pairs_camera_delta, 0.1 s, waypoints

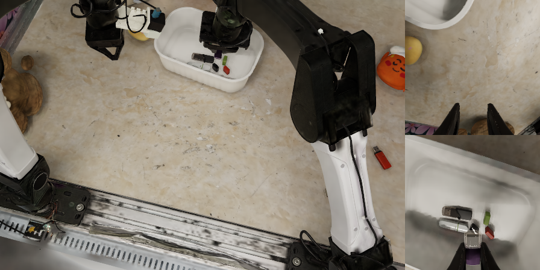R 38 -198 802, -11 20 97, 99 14 9, 16. L -190 -185 752, -1 41 91, 8 91 -41, 33. Camera 733, 0 -40 -92

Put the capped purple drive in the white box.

R: position x=+0 y=-7 z=+31 rotation rx=+2.1 ry=-1.0 rz=+0.2 grip=-16 | L: position x=+1 y=+0 z=+0 rotation rx=-0.3 ry=+0.2 rz=+0.2 grip=+1
